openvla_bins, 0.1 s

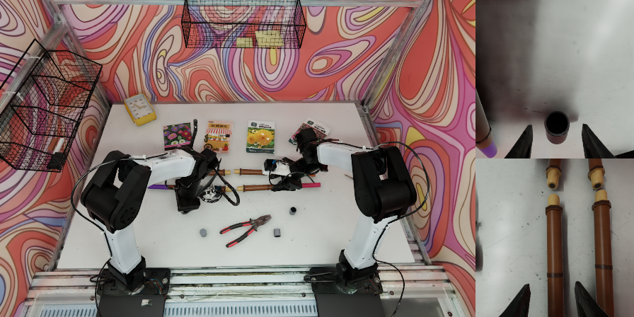R 125 86 923, -65 46 61, -7 -83 55, 44. L -181 158 900, -28 60 75, 26 80 -54, 45. Camera 854, 1 -57 -82

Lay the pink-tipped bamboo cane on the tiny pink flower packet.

128 129 130 129 128 128 120 128 127 127 129 130 127 126
